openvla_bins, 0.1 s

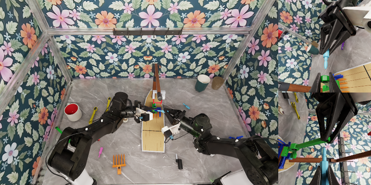R 137 96 823, -78 -49 39, -2 -60 -80, 12. L 68 92 817, 96 -2 29, -3 99 14, 16. Camera 900, 0 -63 -78

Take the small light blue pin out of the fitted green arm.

128 128 128 128 128 128 0 127 127 129 128 127 128 11
